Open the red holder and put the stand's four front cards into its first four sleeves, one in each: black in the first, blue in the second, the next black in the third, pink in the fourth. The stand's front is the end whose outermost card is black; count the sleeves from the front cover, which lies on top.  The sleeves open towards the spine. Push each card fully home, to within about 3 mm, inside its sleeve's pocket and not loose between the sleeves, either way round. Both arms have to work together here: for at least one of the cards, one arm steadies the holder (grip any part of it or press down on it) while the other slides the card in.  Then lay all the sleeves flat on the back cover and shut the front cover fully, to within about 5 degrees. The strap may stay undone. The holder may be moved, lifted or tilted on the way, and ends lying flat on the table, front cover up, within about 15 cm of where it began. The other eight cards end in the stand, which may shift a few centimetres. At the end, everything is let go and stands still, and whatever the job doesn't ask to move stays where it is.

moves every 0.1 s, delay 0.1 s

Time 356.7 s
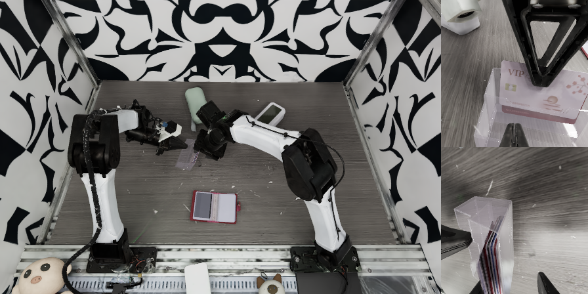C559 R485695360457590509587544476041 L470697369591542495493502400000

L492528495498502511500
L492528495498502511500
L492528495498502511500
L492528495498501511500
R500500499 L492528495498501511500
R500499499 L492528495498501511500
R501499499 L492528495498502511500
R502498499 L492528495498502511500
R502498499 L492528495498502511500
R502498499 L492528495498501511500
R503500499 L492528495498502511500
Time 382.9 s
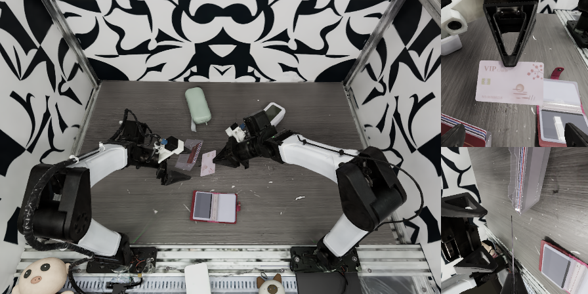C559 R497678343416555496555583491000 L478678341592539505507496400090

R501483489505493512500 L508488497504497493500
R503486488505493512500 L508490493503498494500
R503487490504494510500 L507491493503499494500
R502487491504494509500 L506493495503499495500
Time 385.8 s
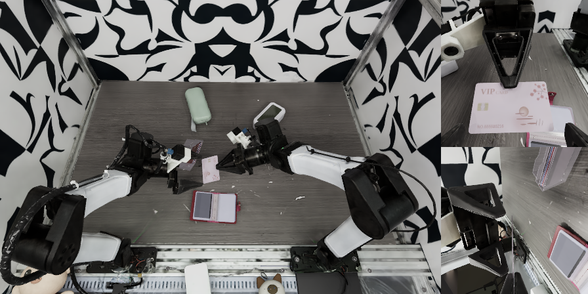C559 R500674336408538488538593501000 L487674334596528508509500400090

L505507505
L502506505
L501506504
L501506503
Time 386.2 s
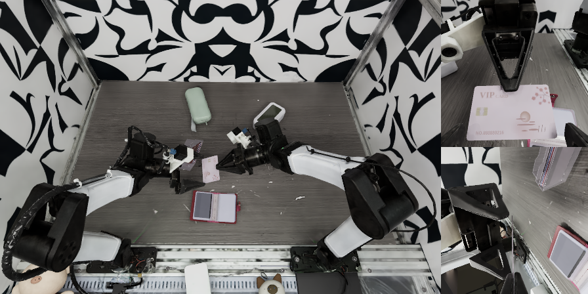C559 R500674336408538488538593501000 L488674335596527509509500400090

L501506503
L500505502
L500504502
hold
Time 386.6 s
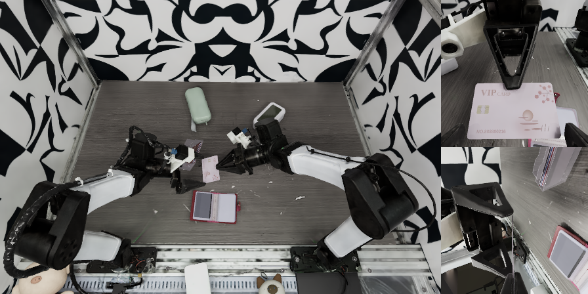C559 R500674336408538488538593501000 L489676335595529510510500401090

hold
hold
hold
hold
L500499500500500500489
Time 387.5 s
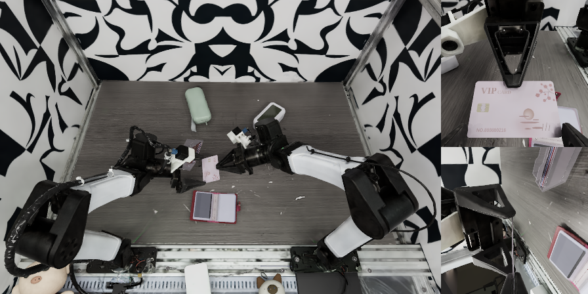C559 R500674336408538488538593502000 L489676335595529510511499401084

hold
L500499500500500500506
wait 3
R499500499500500499518
R499500499500500499518
R500500500500500499513
R500500500
hold
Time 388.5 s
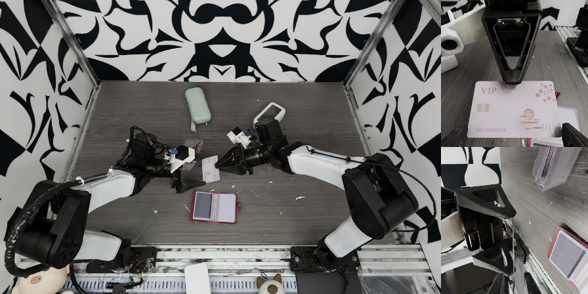C559 R500674336408538488538592501018 L488676335595529510511499401084

hold
R504498502
R507496503
R517491503
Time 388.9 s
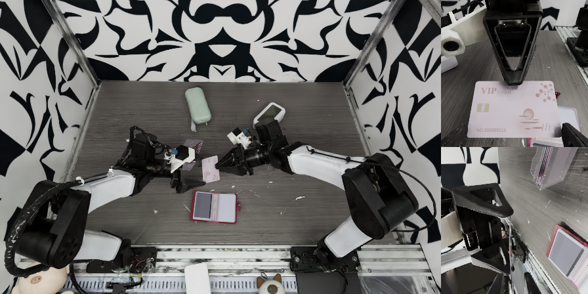C559 R500675336409539488539592500018 L488676335595529510511499401084

R526485505
R526494493503498496500 L496504494500501507500
R521507480504495492500 L492510487500501514500
R512511477502494492500 L492509488500501513500
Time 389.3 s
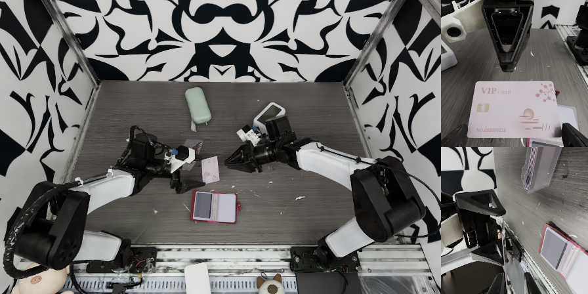C559 R508674338410542491542591501018 L488677335594532510511499401084

R511521473501494488500 L490513485499501516500
R514527469501494484500 L488519482497501520500
R516532465502493481500 L486519479496501523500
R518534465503493480500 L484518478497502525500
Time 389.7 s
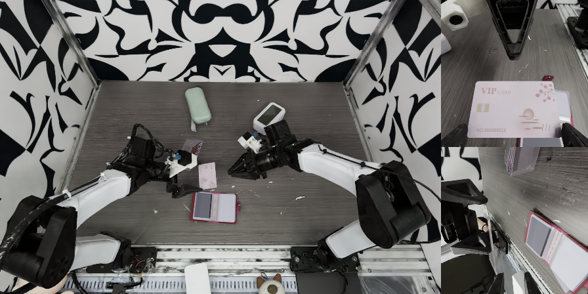C559 R511679331416552487552585506018 L486679330588546509510501400084

R517537470502495483500 L483519479496501525500
R515536476501496487500 L484520480496501523500
R512533482501498491500 L485518483496501520500
R507521489501498495500 L488513489497500514500
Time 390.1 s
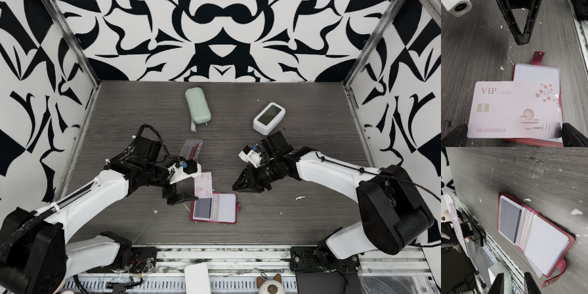C559 R515689323426565483564576510018 L483682324576564507508501400084

R503512493501499497500 L490513492498500511500
R501506497 L492513493499500508500
R500505497 L493513493499501507500
R500505496 L493513492499501506500
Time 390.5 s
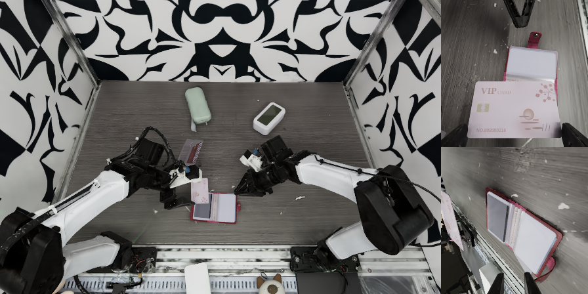C559 R516692322428567484566574511018 L480685322569572506508500400084

R500504495 L493514491499501506500
R501504496 L494515489498501506500
R501503497 L494516489498501506500
L494516490497501505500
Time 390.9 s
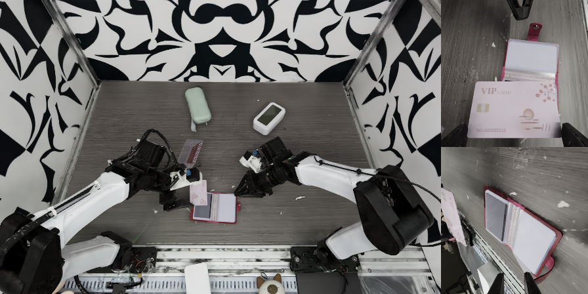C559 R516693321428568483567574511018 L479687321566575506508502400084

L494514491497501504500
L495510493498501503500
L496509493498501503500
L497509493498501502500
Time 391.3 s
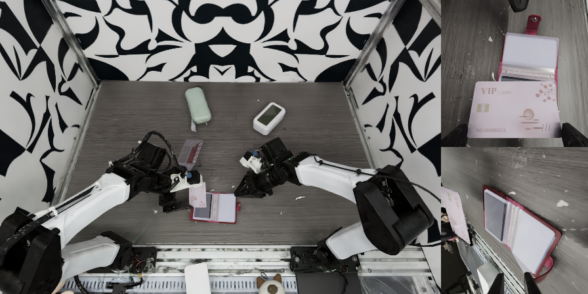C559 R516693321428568483567574511018 L478689321564576506508502400084

L497508493498501502500
L497508493498501502500
L498505495
L499503497
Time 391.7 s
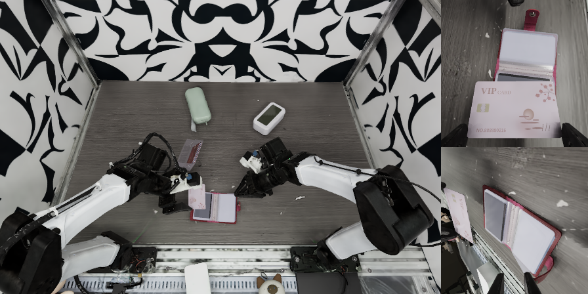C559 R516693321428568483567574511018 L478690319563577505507501400084

L499502498
hold
hold
hold
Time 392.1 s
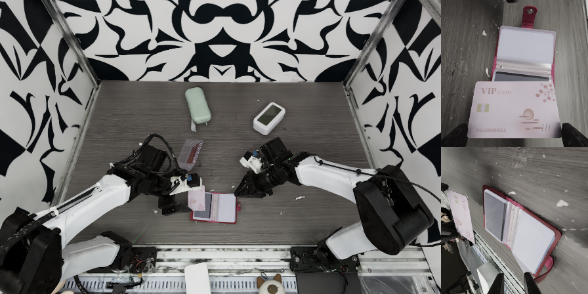C559 R516693321428568483567574511018 L478691319563578504507500400084

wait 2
R495507499 L504504500
R489514499500501500500 L509509500
R486520499 L513513501
R486521501500503500500 L514515504499499500500
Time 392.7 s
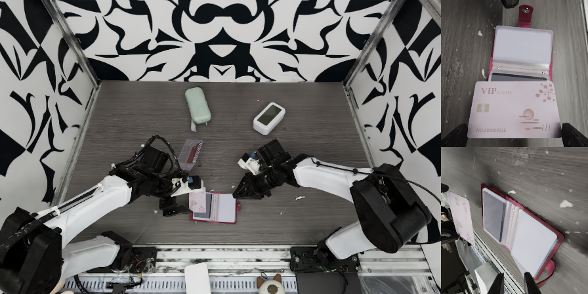C559 R515696319429568482567574512018 L479693317562578503505500400084

R490516505501504501500 L514514507
R494513507501504501500 L515512508501499499500
R497510507501503501500 L513510507
R498510506 L510507507
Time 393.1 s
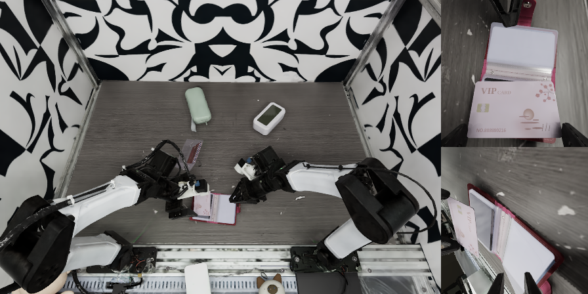C559 R512702319429568483567573512018 L483698317561579501503499400084

R500510505 L508505507502497499500
R501511504 L507505506501497499500
R503511503499503499500 L506506505
R505511502499503497500 L505507505
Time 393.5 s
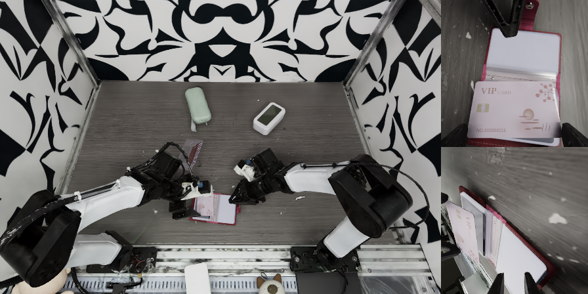C559 R512705319428568483567574512018 L485700317561579502503500400084

R507512501498504495500 L505507504
R510515499497504493500 L506506504
R511516499496504492500 L505504504
R513517498496504491500 L504503504
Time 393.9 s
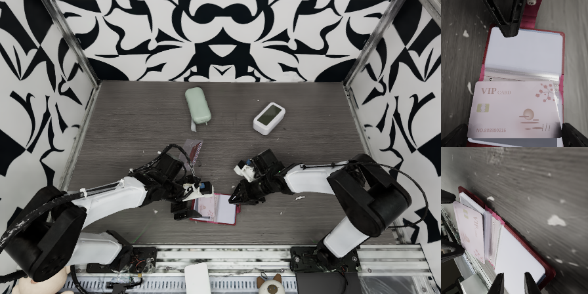C559 R512705319428567483566574512018 L486702317561579502504500400084

R514519497495504490500 L504503504
R515521496495505489500 L504504504
R516522496495505489500 L504504503
R516522497495505489500 L504504503
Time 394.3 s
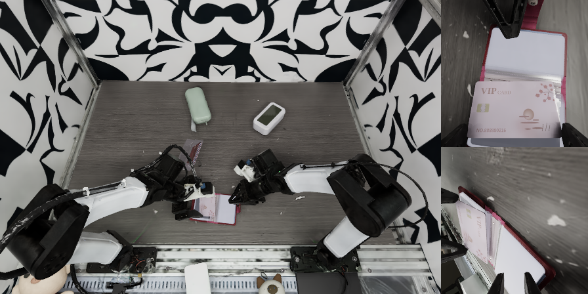C559 R512705319428567483566574512018 L486702318561579502504500400084

R516522497495505489500 L504503503
R516521497495505489500 L504503503
R515521496495505489500 L504503503
R515521496495505489500 L503503503
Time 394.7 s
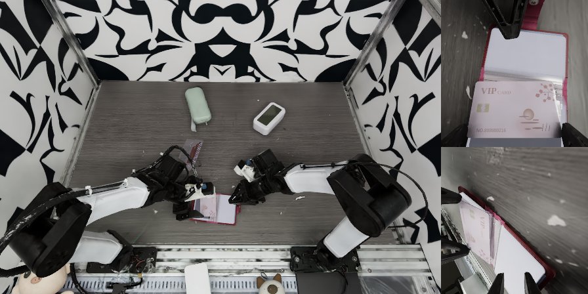C559 R512705319428567483566574512018 L487703318562579502504500400084

R516521496495505489500 L503502503
R516521497495505489500 L502502503
R516522496495505489500 L502502503
R516521496495505489500 L502502503
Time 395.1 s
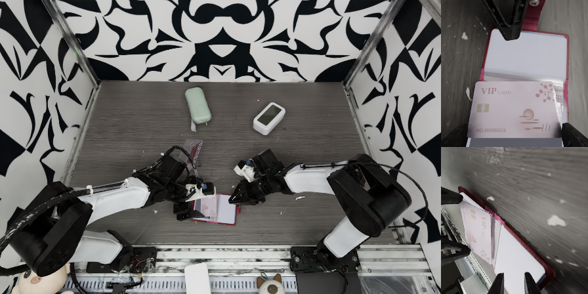C559 R512705319428567483566574512018 L487703318562579503504500400084

R516521496495505489500 L501502502
R516521497495505489500
R516522497495505489500
R516521496495505489500
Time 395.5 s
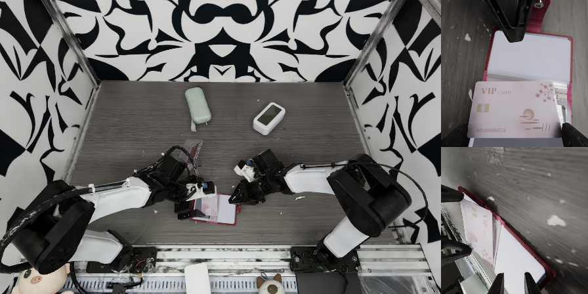C559 R512705319428567483566574512018 L488703319562578503505500400084

R515521496495504489500
R516522496495505489500 L498501498
R516521496495505489500 L498502497
R516521496495505489500 L497503496
R516522497495505489500 L497503495
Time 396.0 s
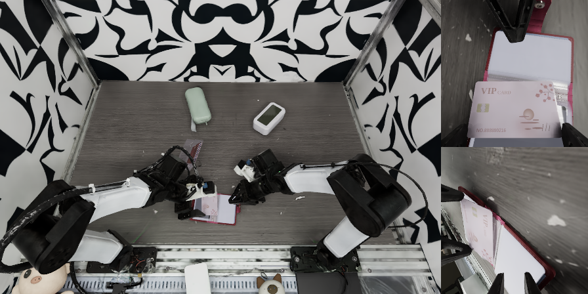C559 R512705319428567483566574512018 L488703319563578504505501400084

R516521497495505489500 L497503495
R516521496495505489500 L496503495
R515521496495505489500 L496502495
R516521496495505489500 L496502495
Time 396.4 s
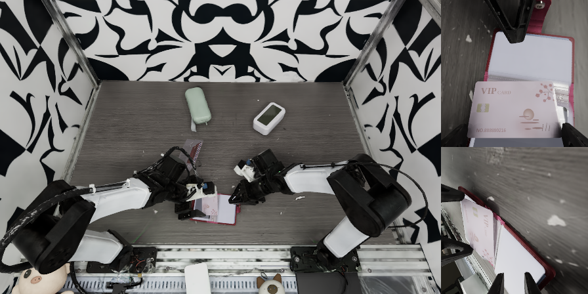C559 R512705319428567483566574512018 L488703319563577504505502400084

R516521497495505489500 L496502495
R516521497495505489500 L496502495
R516521496495505489500 L497502497
R516522496495505489500 L498501497
R515522496495505489500 L498501498
R516521496495505489500 L498502498
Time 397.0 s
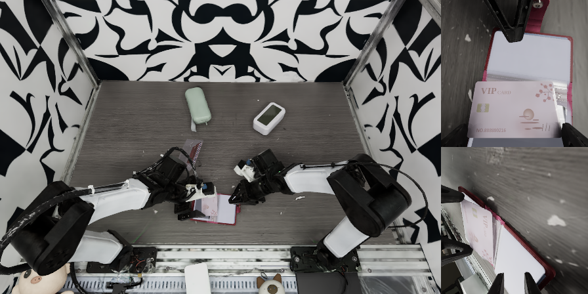C559 R512705319428567483566574512018 L488703318563578504505502400084

R516521497495505489500 L498502499
R516521497495505489500 L499502499
R516521496495505489500 L499502499
R516522496495505489500 L499502499
R516521496495505489500 L499502499
R516521497495505489500 L499502499
R516522496495505489500 L499501499
R516522496495505489500
R516521496495505489500 L499501499
R516521497495505489500
R516521497495505489500
R516521496495505489500
R515521496495504489500
R516521496495504489500
R516521497495505489500
R516522496495505489500 L499500499500500503500
R515522496495504489500 L499499498500500504500
R516521496495505489500 L499499498499500506500
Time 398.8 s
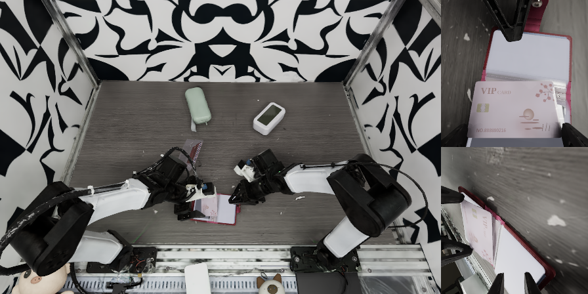C559 R512705319428567483566574512018 L488703318562578504505501400084

R516521496495505489500 L499498497499500506500
R516521497495505489500 L499499498499500505500
R516522496495505489500 L499499499
R516521496495505489500 L499500499
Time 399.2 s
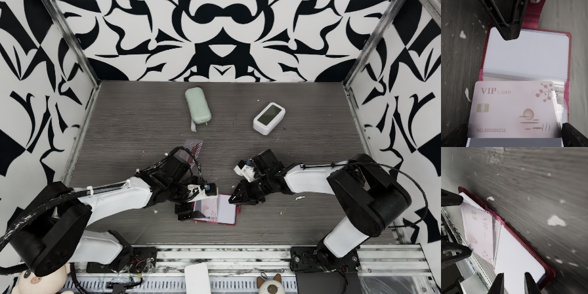C559 R512705319428567483566574512018 L488703317557582504504502400084

R516521496495505489500 L499500500
R516521496495505489500
R516521497495505489500
R516522497495505489500
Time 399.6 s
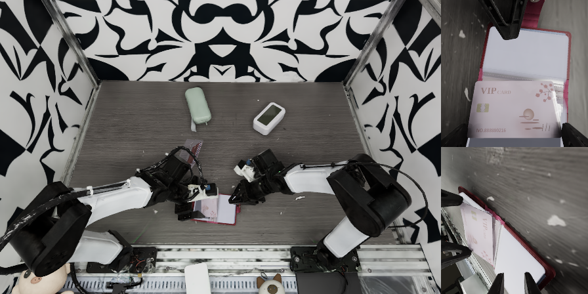C559 R512705319428567483566574512018 L488703317557582503504501400084

R516522496495505489500
R515521496495504489500 L500499500
R516521496495505489500 L501499500501501500500
R516521497495505489500 L502499500501503500500
R516521496495505489500 L502499501502504499500
R516521496495505489500 L502500501502503499500
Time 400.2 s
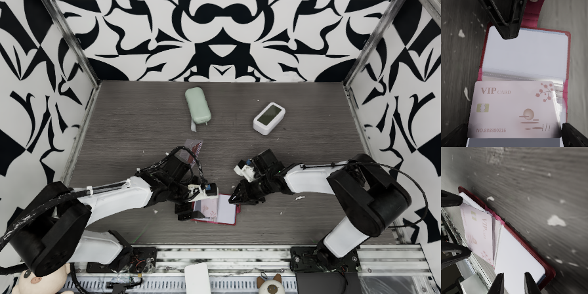C559 R512705319428567483566574512018 L487703317557582503504501400084

R516521496495505489500 L502500502502503499500
R516521497495505489500 L502500502502503499500
R516521496495505489500 L503499502502502499500
R516521496495505489500 L503499502
